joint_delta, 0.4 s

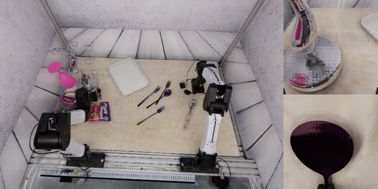R joints -4 141 118 -69 0 -96, 466 -338 13, -2 -1 -100, 100 1 -2, 4. L joints 3 88 26 37 -8 0, 397 346 103, 89 17 -42, 16 -98 -6, 93. Camera -114 -2 927, 51 2 -86, 5 -100 0

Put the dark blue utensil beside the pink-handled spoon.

R501497500502497501515
